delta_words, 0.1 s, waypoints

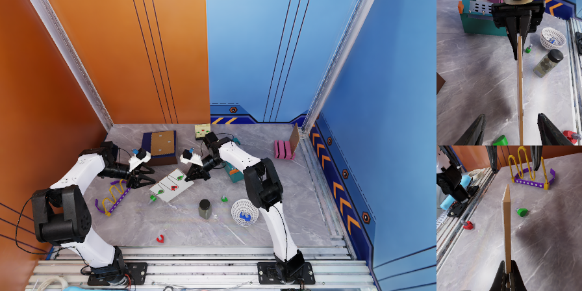R -130 756 466, -81 46 -38, -28 27 92, 5. L -270 714 448, 82 55 14, 30 -21 -93, 57. Camera 879, 0 76 65, 100 0 0

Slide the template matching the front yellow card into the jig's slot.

R away 1 tipright 1 close 5 L right 14 up 3 near 6 tipnear 2 cw 1 tipright 3 close 1
